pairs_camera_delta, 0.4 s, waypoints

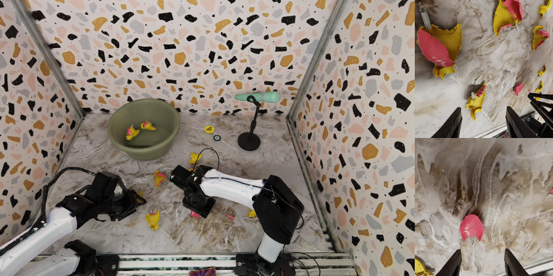R -32 274 833, -3 63 78, 87 40 -30, 49. L -257 252 814, 47 28 84, 76 -62 -22, 50. Camera 876, 3 -65 -76

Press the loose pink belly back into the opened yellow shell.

R: position x=-9 y=+6 z=-1 rotation rx=-2.2 ry=+1.2 rz=+1.4 grip=+1 | L: position x=+0 y=+0 z=-4 rotation rx=-0.2 ry=+0.2 rz=+0.8 grip=+1
